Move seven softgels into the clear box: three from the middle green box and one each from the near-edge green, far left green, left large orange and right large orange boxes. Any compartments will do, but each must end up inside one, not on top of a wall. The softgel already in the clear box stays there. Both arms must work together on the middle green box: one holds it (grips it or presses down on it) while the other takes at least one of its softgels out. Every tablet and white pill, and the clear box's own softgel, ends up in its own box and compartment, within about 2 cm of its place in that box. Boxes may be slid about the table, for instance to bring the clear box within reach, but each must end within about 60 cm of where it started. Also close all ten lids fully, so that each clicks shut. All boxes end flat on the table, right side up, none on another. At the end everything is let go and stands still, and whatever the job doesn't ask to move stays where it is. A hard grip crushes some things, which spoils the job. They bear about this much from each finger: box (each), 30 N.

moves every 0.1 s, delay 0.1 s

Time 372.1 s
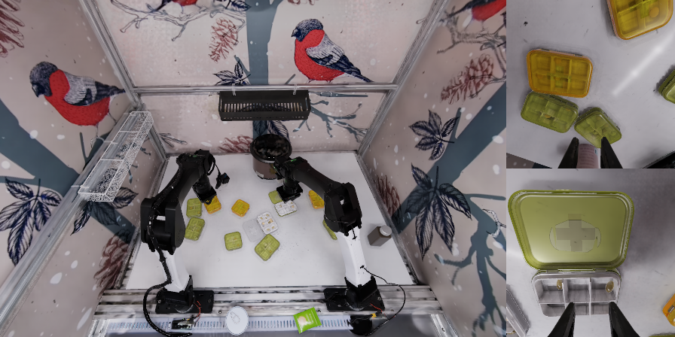C550 R537710371508600498593493536029 L448693362504600496565494424018

R504508501498500496500
R504508501498500496500
R504509500498500496500
R504508499498500496500
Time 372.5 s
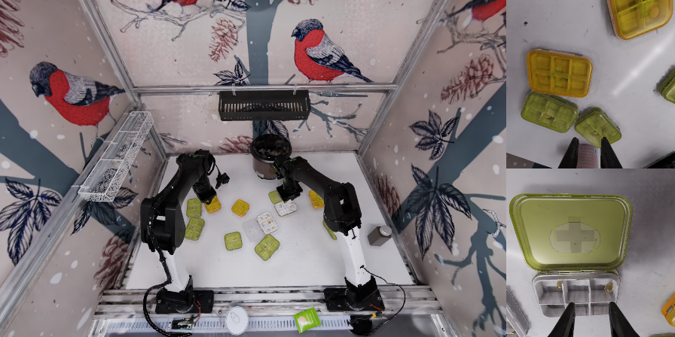C550 R537711372509600497593492536029 L448693362504600496565494424018

R503505498
R502501499
hold
hold
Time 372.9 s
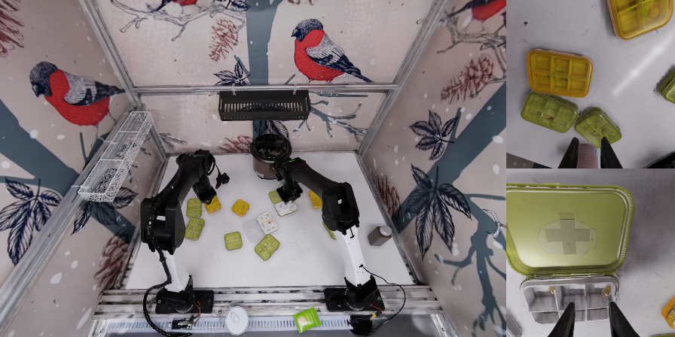C550 R538713372512599496593490536029 L448693362504600496565494424018

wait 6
R499501501
R499503501
R499506501499500500500
R499510501498501500500
R499512501
R499513500
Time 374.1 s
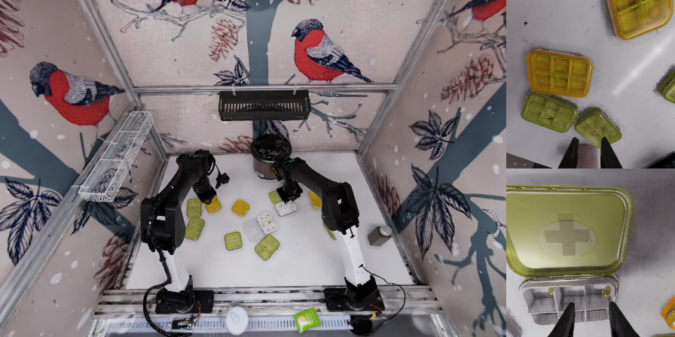C550 R538713372512599496593490536029 L448693362504600496565494424018

R499510500
R499508501
R499507501
R499507501
R499507501
R499507501
R499506501
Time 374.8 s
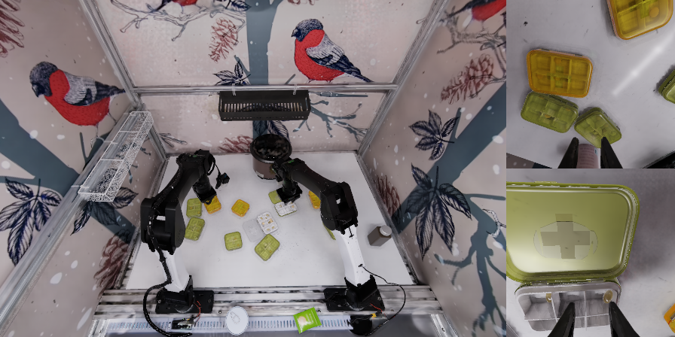C550 R538715372513599495593490536029 L448693362504600496565494424018

R499504501
hold
hold
hold
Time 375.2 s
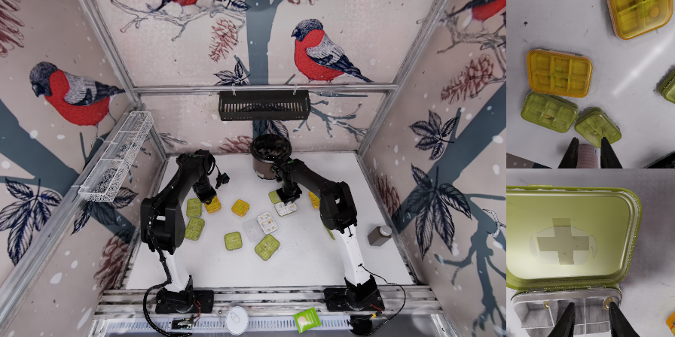C550 R538716372513599495593490536029 L448693362504600496565494424018

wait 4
R502500499499500499500
R503500499
R505500500
R506499500498501499500
R505499500
R503499499
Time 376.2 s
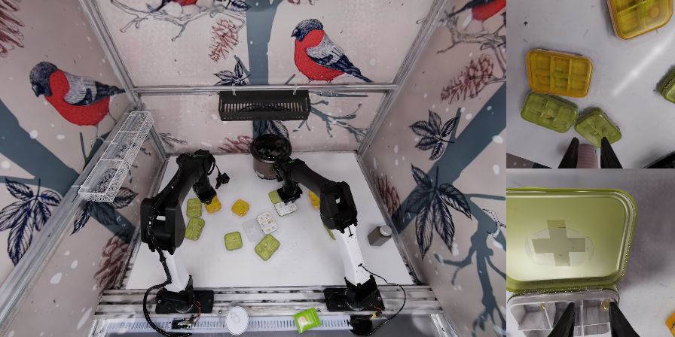C550 R539716373512599494593491534029 L448693362504600496565494424018

R501497499
R501497499
R501498499
R501500499
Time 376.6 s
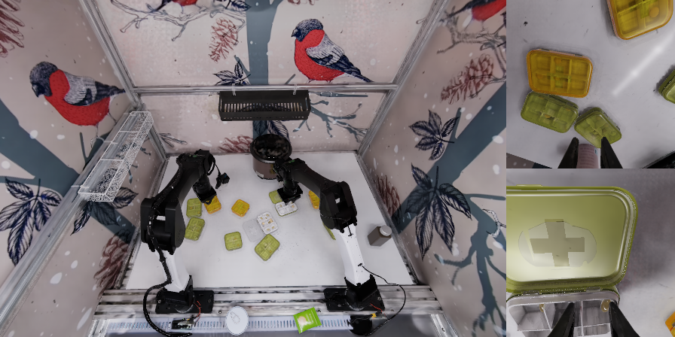C550 R539716373512599493593491534029 L448693362504600496565494424018

R501503499
R500505499499499499500
R500504500
R500503500
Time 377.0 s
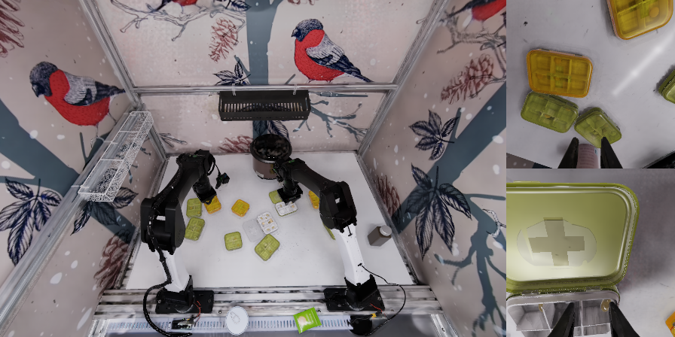C550 R540717373513599492593491534029 L448693362504600496565494424018

R500503500
R500503500
R500503500
R500503500
R500503500
R500503500
R501503500
R501503500
R501503500
R500502500
R501503500
R501502500500500500485
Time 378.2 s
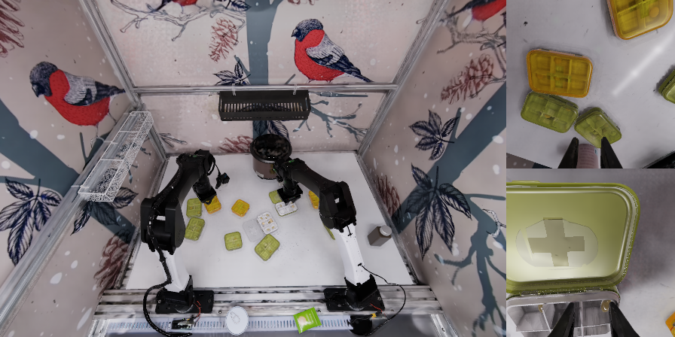C550 R540717373513599492593491535029 L448693362504600496565494424018

R501502500500500500485
R499503499499500500492
R500503499
R500503499
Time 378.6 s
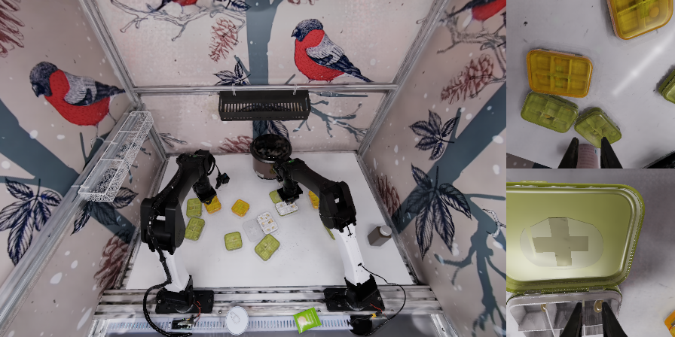C550 R540717373513599493593490535016 L448693362504600496565494424018

R500503499
R500503499499500500507
R500502499499500500507
R500502499500500500505
hold
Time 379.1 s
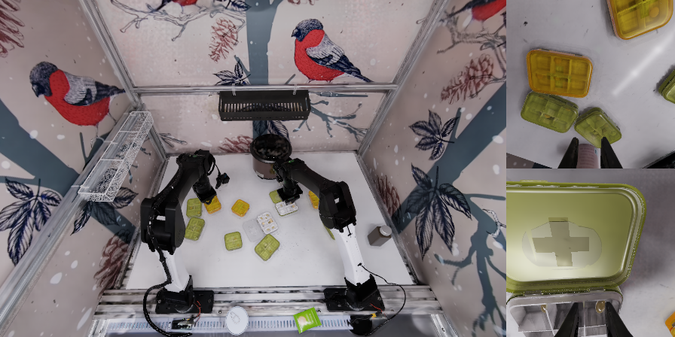C550 R539717373513599492593490535022 L448693362504600496565494424018

hold
R501502499
R500499499
R500496500501501501500
R499488501503500502500
R498480503505500503500
R498474504506500503500
R498467505507500504500
R499466504508500504500
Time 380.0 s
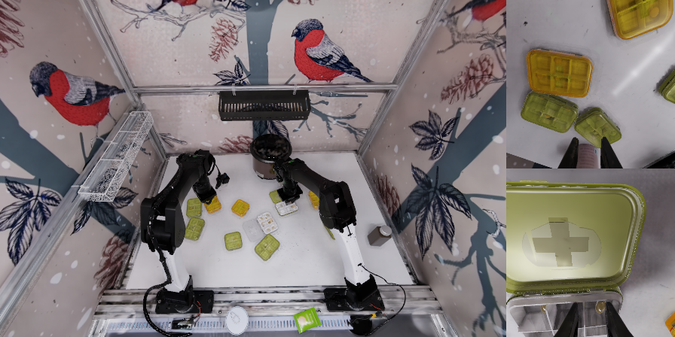C550 R540717373513599493593490535022 L448693362504600496565494424018

R501465502508501504500
R502466501507501504500
R503468501506501503500
R501473503506501503500
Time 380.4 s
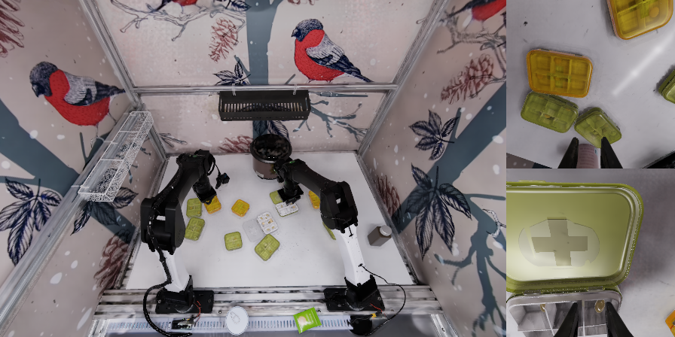C550 R540717372513599493593490535022 L448693362504600496565494424018

R500477503505501503500
R499478504505500503500
R498478505505500503500
R498477505505500503489
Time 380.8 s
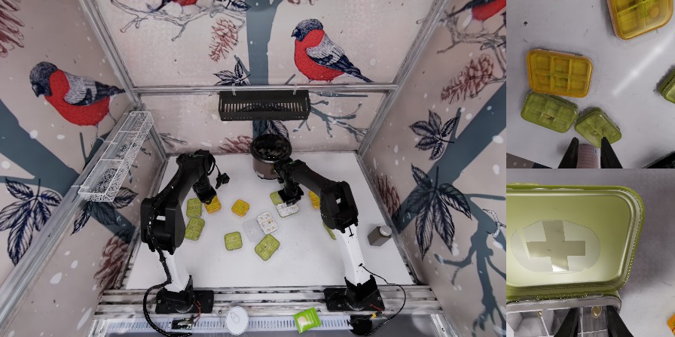C550 R541718371513599492593490535022 L448693362504600496565494424018

R499477505505501503489
R499477505505501503494
R499477504505501502500
R498477504505500502500
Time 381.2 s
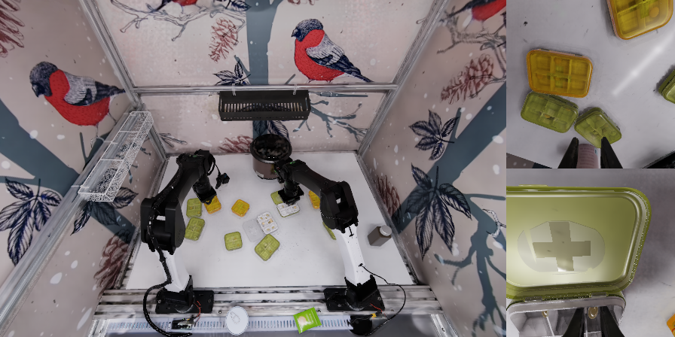C550 R541718371513599492593490535012 L448693362504600496565494424018

R498478504504500502500
R498479504504500502500
R499481504504500502500
R499487502
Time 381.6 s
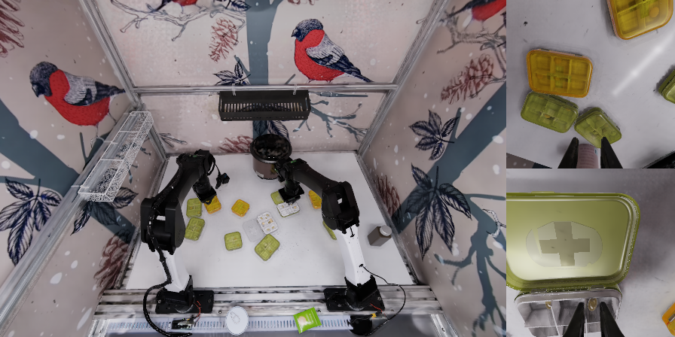C550 R540714372512599495593491534012 L448693362504600496565494424018

R500494501
hold
R500504499
R500504499
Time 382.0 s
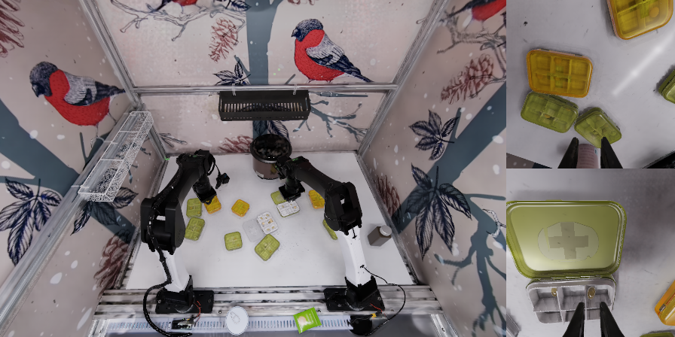C550 R540711373511599497594491534012 L448693362504600496565494424018

R500504500
R500504500
R500504500
R500504500
R500504500
R500504500
R500504500
R500500499499500500522
R499496499499500500522
R500494499500499503512
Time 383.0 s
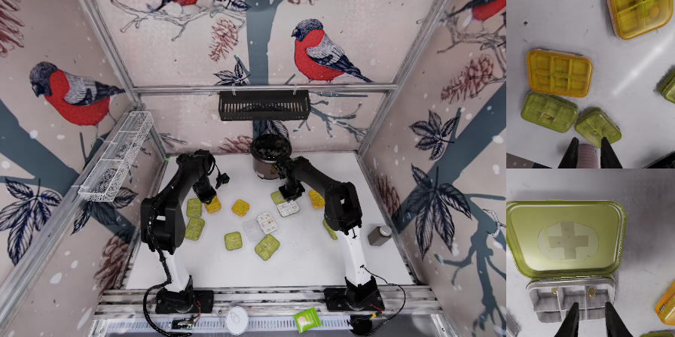C550 R540710373511599497594491534033 L448693362504600496565494424018

R501494498500499505500
R505496498502499509500
R507494499505499513500
R508489502509499515500
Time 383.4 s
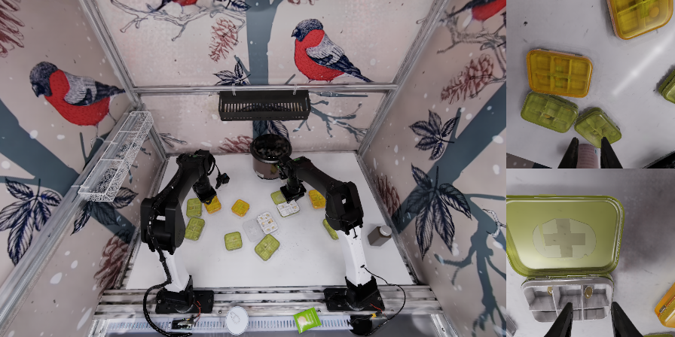C550 R543713371507600494594495534033 L448693362504600496565494424018

R505484508513499516500
R500485511513499513500
R497489511511499510500
R495496509507499506500
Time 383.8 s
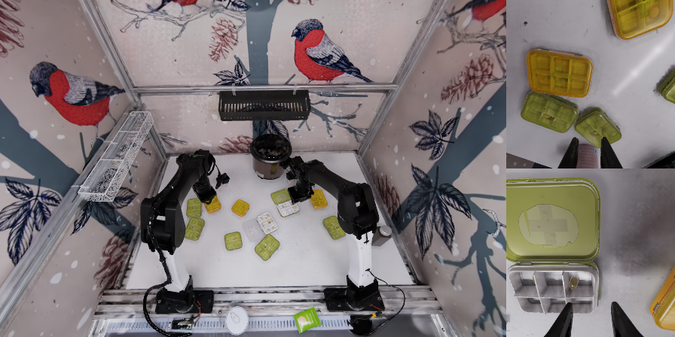C550 R548711371497600501594502533033 L448693362504600496565494424018

R495502506504499504500
R495502504502499503500
R496504502
R497504501
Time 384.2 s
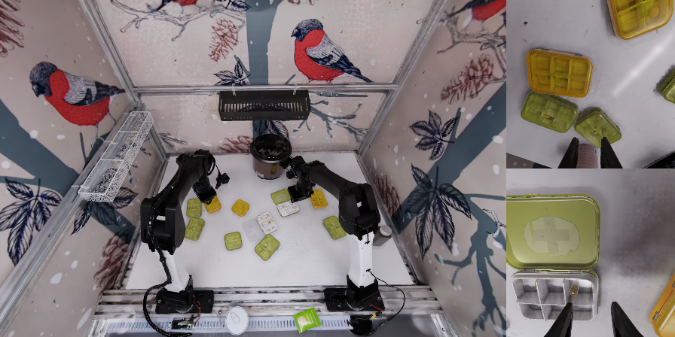C550 R547711373495600503594503533033 L448693362504600496565494424018

R497504501
R498504500
R498504500
R498504500
R498504500
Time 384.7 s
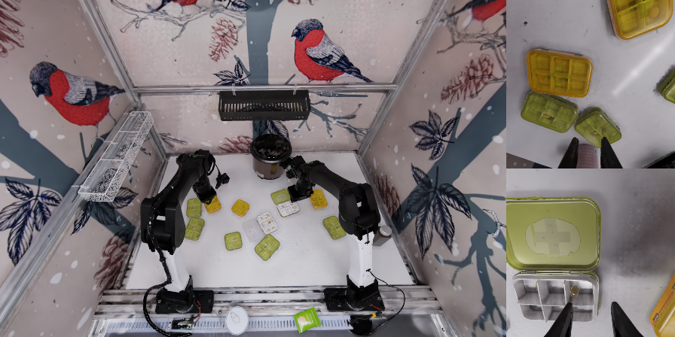C550 R547711373495600504594504534034 L448693362504600496565494424018

R499504499
R499503499
hold
hold
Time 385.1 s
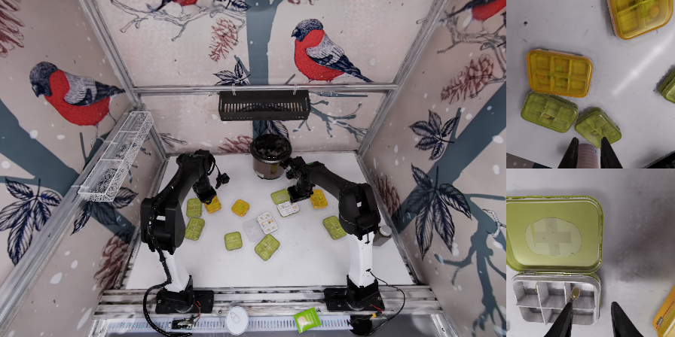C550 R546712373494600504594505534034 L448693362504600496565494424018

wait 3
R500502500499500499500
R500504500
R500508500498501498500
R499511500497501498500
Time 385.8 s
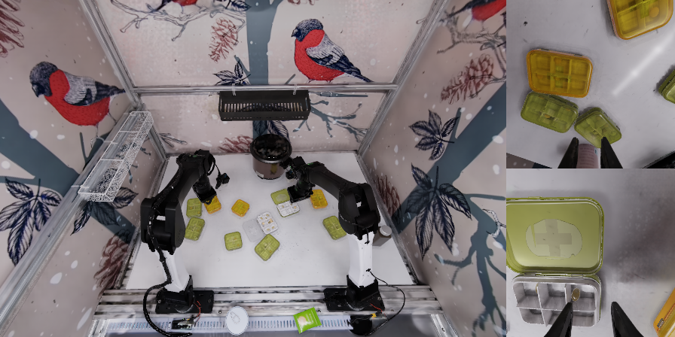C550 R546713373494600503594505534034 L448693362504600496565494424018

R499510501
R499507502
R499501504
R499499504
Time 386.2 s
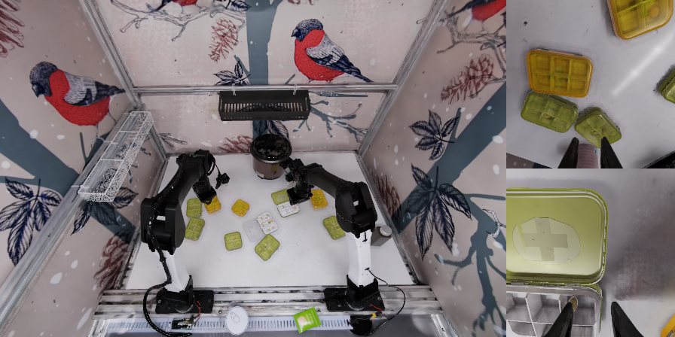C550 R546716372495600500594505534034 L448693362504600496565494424018

R499499504
R498499504
R498499504
R499499504
R499499504
R499499503
R500499502
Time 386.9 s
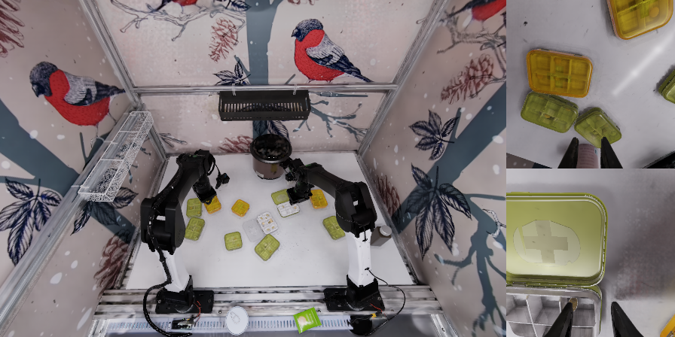C550 R546716373495600501594505533034 L448693362504600496565494424018

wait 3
R499498500
R498498498
R496497497
R495497496
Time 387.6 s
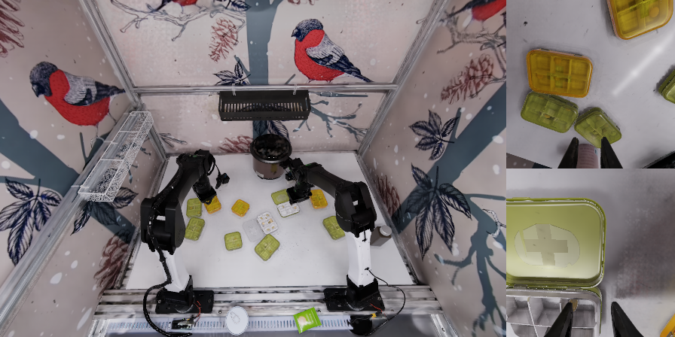C550 R546716373494600501595505532034 L448693362504600496565494424018

R496497496
R497497496
R498497497
R499497497
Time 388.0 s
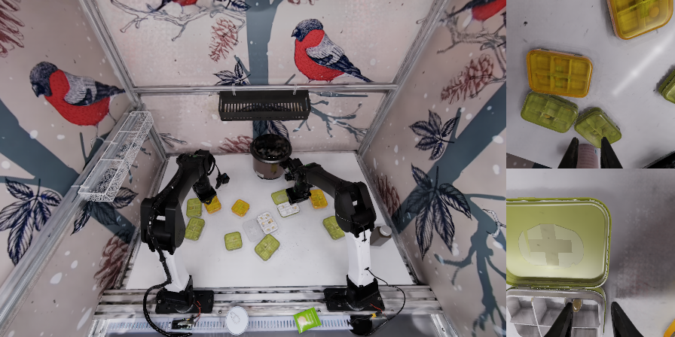C550 R545716373495600501595505532034 L448693362504600496565494424018

R499498497
R499499497
R499501497
R499503497499500499500
R500504497
R500505497
R500505498
R500505497
R500505498
R500505497
R500505498
R500505498
R501505497
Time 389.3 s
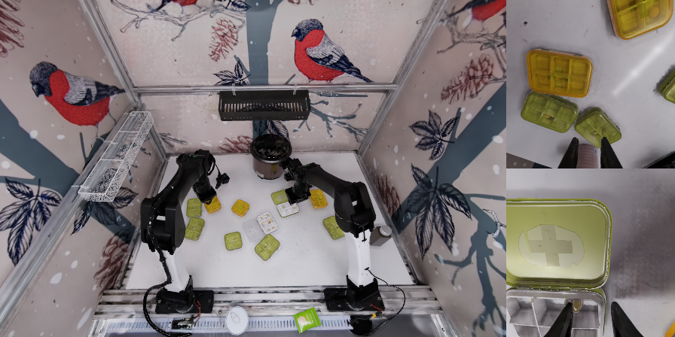C550 R545716373495600501595504532034 L448693362504600496565494424018

R501504498
R501503498
R501503498
R501503497
R501503498
R501503498
R501503498
R501503498
R501502498
R501502498
R501502498
R501502498498500500484
R501502498498500500484
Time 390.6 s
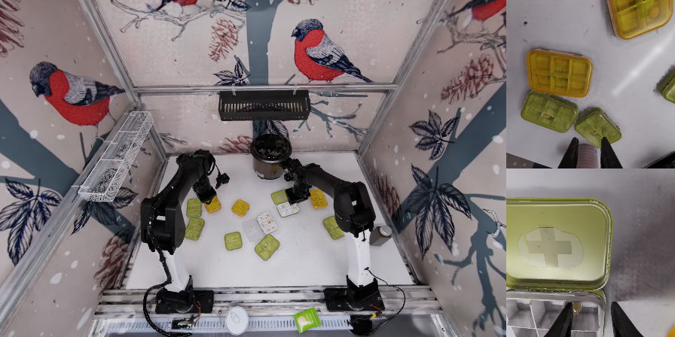C550 R544716373494600501595505532027 L448693362504600496565494424018

R502502498499500499491
R501503499
R501503499
R501503499
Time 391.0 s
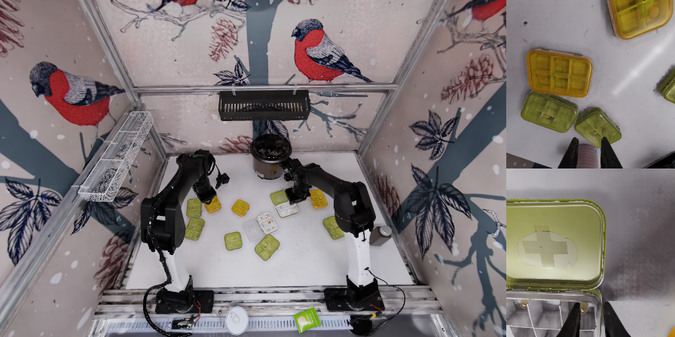C550 R544716373495600501595505532019 L448693362504600496565494424018

R501503499499500499507
R501502499499500499507
R501502499499500500505
R500495501
R500495501
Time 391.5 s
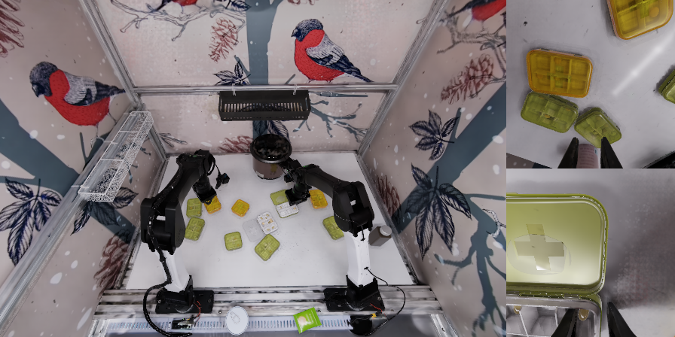C550 R545718372496600500595504532026 L448693362504600496565494424018

R499495501
R499493501
R499490502502500501500
R498482504504500502500
R498475505506500503500
R498468506508500503500
R497462508509500504500
R498461509510500503500
R498460510510501502500
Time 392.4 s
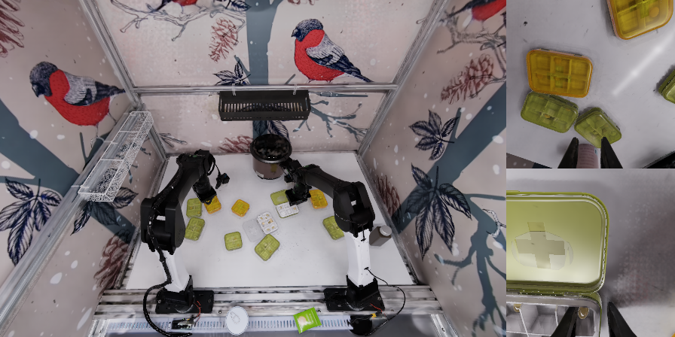C550 R545717372496600500595504532026 L448693362504600496565494424018

R498462508508501499500
R497464506506501496500
R495465505505501494500
R495468504504501493500
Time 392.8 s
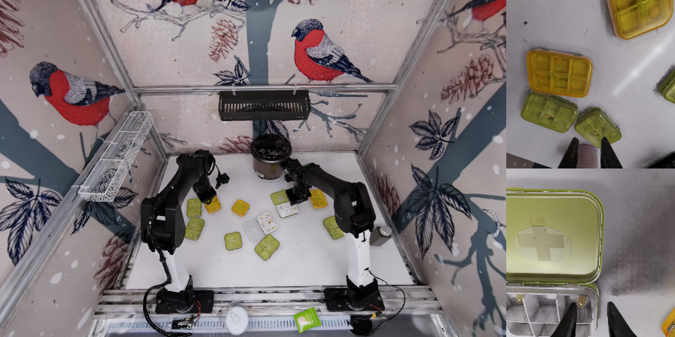C550 R545714372501600501595499532026 L448693362504600496565494424018

R496475501501501493500
R498481498499501492500
R499485499498501494500
R498486499499501496500
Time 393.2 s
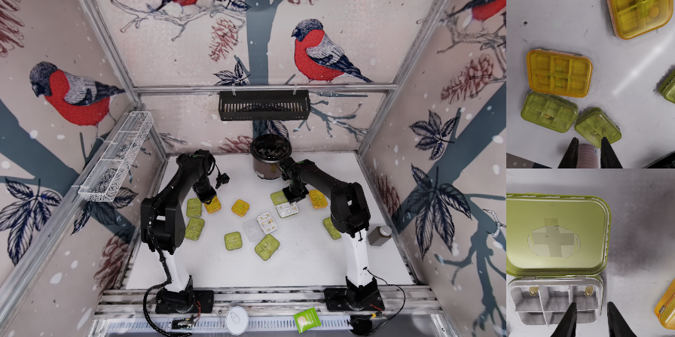C550 R543712371509600498594492533026 L448693362504600496565494424018

R498489502
R498493503501501500500
R498493505
R497492506502501501500
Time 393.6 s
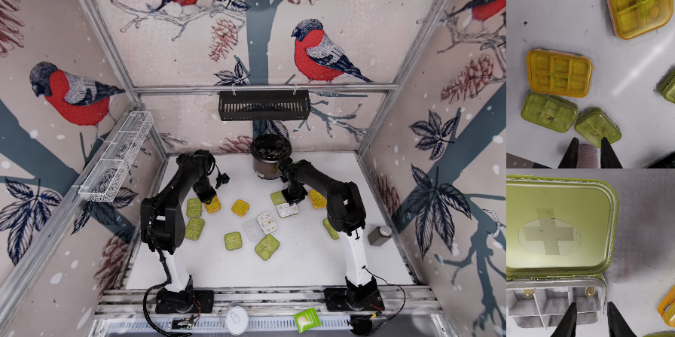C550 R544715370512599494594491534026 L448693362504600496565494424018

R497489506502501501486
R497486507503501501486
R496485507503501502492
R496485506503501503500
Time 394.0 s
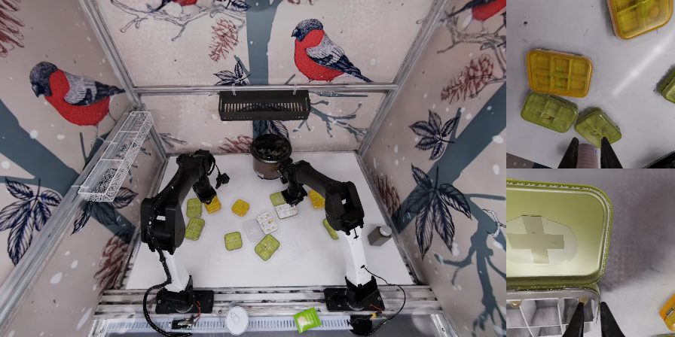C550 R544716370513599493594490534013 L448693362504600496565494424018

R495485506504501503500
R496486505503501503500
R496487504503500502500
R497489503503500502500
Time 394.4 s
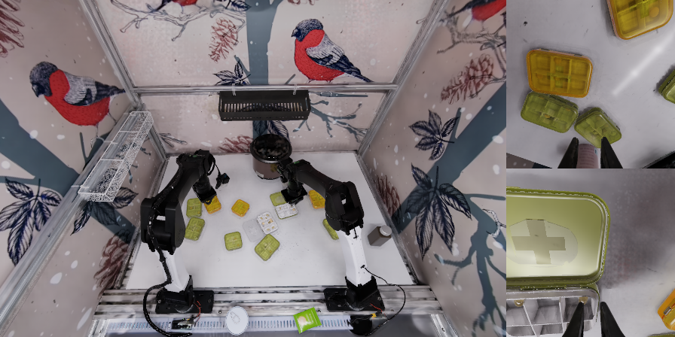C550 R544714371513599495594490533013 L448693362504600496565494424018

R498491501
R498493500
R499493500
R499494500
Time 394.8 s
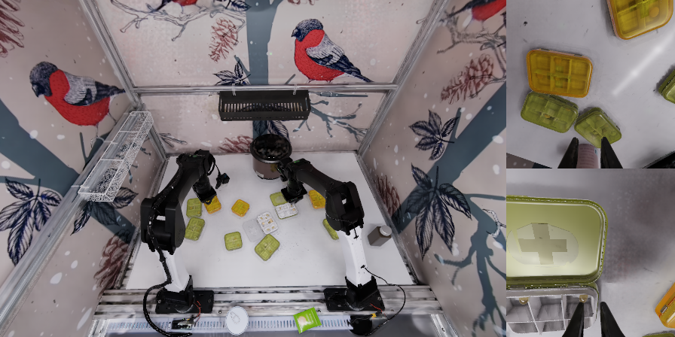C550 R543713371512599496594490533013 L448693362504600496565494424018

R499497500
hold
R500503499
R501503499
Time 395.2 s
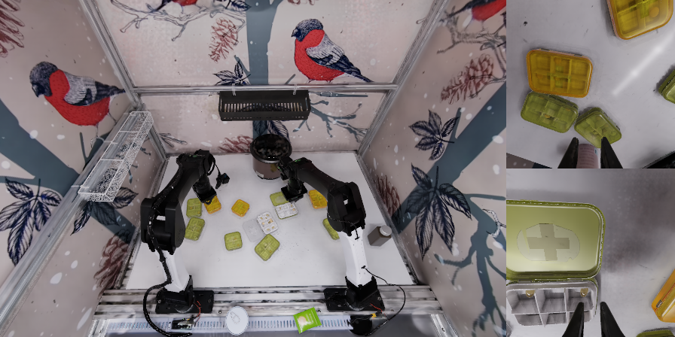C550 R543711371511599497594490533013 L448693362504600496565494424018

R501503499
R500502500
hold
hold
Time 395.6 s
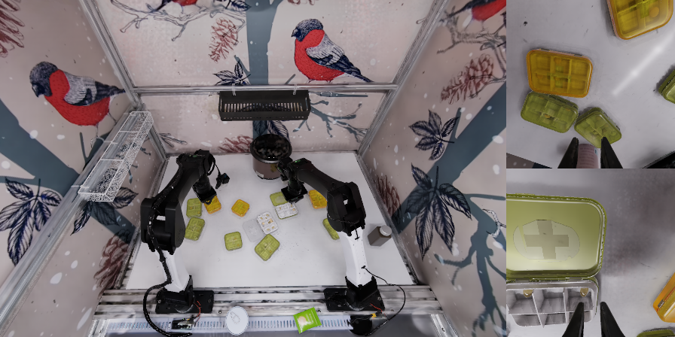C550 R543712371512599496594490533013 L448693362504600496565494424018

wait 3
R500497502
R500493502500501500500
R500490501503502499500
R499488499504503498500
R497490495507504497500
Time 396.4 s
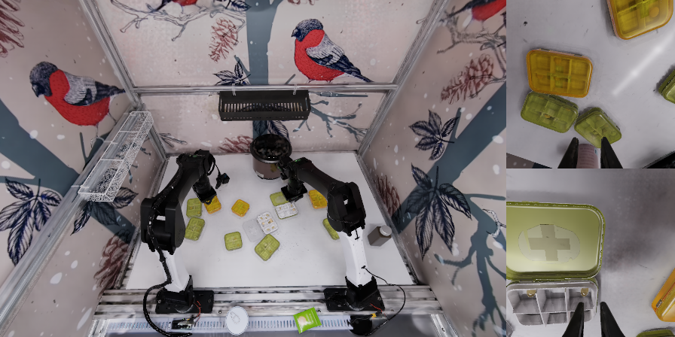C550 R542711371511599498594490531013 L448693362504600496565494424018

R496490494510504497500
R497493496509503497500
R498496501508502498500
R501503505505502498500
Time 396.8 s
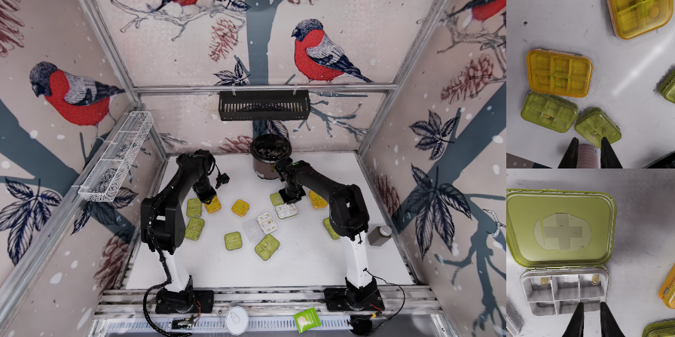C550 R540709368512599503595487530013 L448693362504600496565494424018

R504509504502501497500
R504509503500501497500
R505510502499501496500
R505510501499501496500
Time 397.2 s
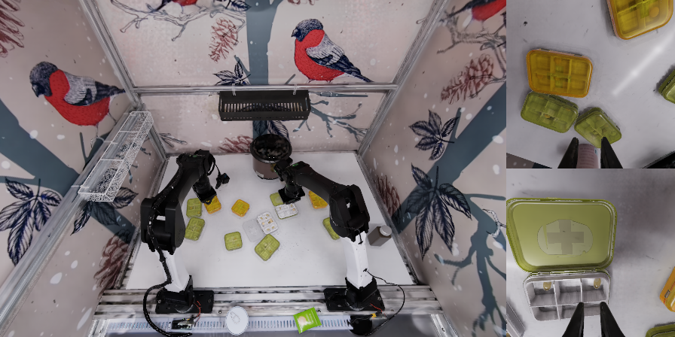C550 R539709369512599505595487529013 L448693362504600496565494424018

R505510501499501496500
R505510501499501496500
R505510501499500496500
R504510501499500496500
R504510501499500496500
R504509501499500497500
R502506501
R501502501
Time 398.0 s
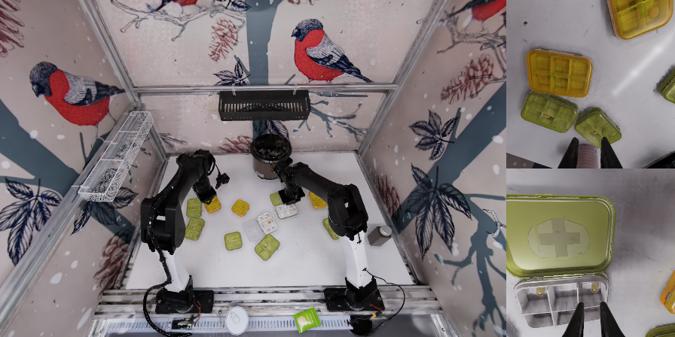C550 R540712369515599504595485529013 L448693362504600496565494424018

hold
hold
hold
hold
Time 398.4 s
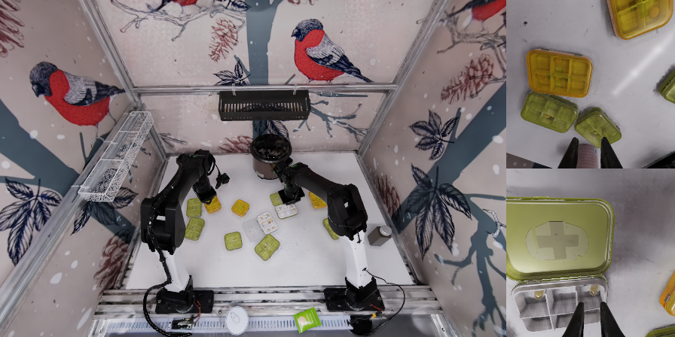C550 R540712369515599505595484529013 L448693362504600496565494424018

R500502500
R500504500499500500500
R501508500498500499500
R501511500497500499500
R501511500
R501508501
R500502503
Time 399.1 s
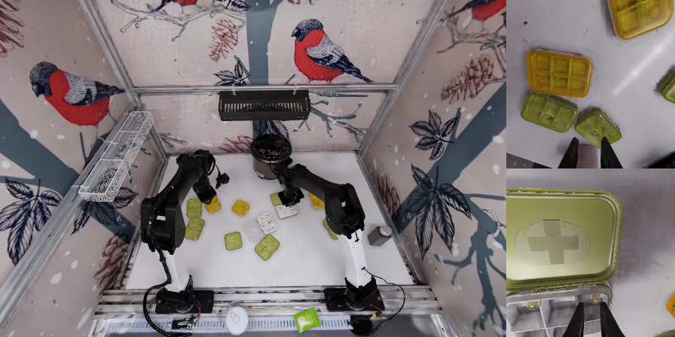C550 R541716369517599502594484529013 L448693362504600496565494424018

R500501502
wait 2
R503501501499500500500
R504501501498501500500
R505502501
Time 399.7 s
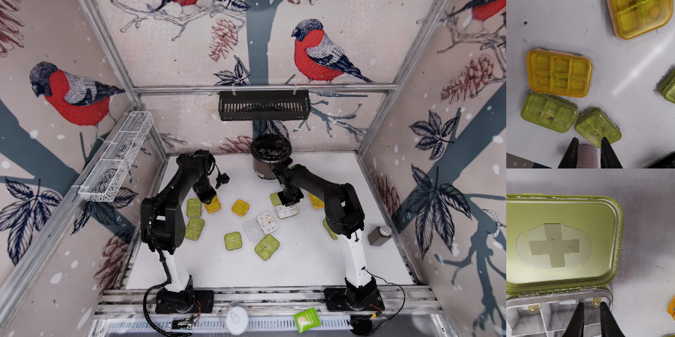C550 R540716369516599502594484529013 L448693362504600496565494424018

R506501501498501499500
R506502501
R505503500
R503504500497501499500
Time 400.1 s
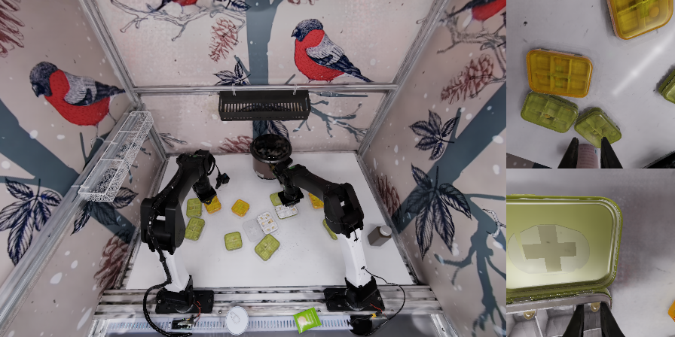C550 R541717370517599502594484529013 L448693362504600496565494424018

R503506499497500499500
R503506499497500499500
R503507498
R503507498
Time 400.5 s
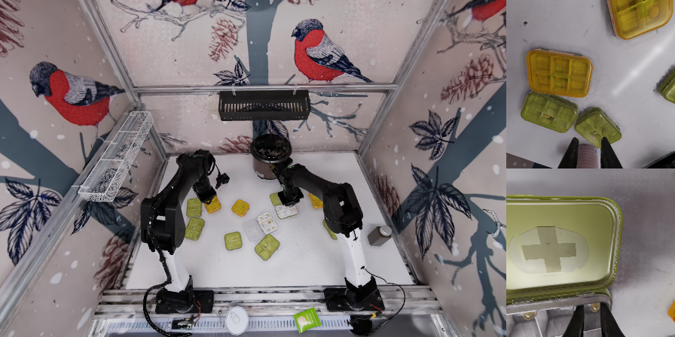C550 R541717370517599501594483529013 L448693362504600496565494424018

R503507498
R503507498
R503507498
R503506498
R503506498
R503506498
R503506498
R503506498
R503506498
R503506498
R503506498
R503506498
R503506498
R503506498
R503506498
R503506498
R503506498
R503507498
R503508498
R503507498
R503507498
R503508498
R503508498
R503508498497501499493
R503507498497501499493
R501508498
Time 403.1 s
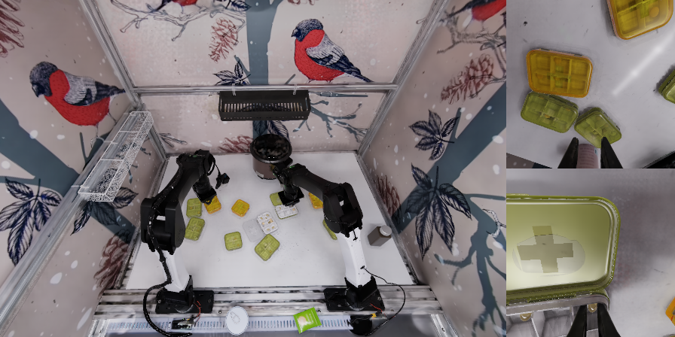C550 R542717370518598500594483529005 L448693362504600496565494424018

R500508496
R500508497
R500508497
R499506498499500501500
R499503498
R498496499501500502500
R498489500503500503500
R497481502505500504500
R496473503507500505500
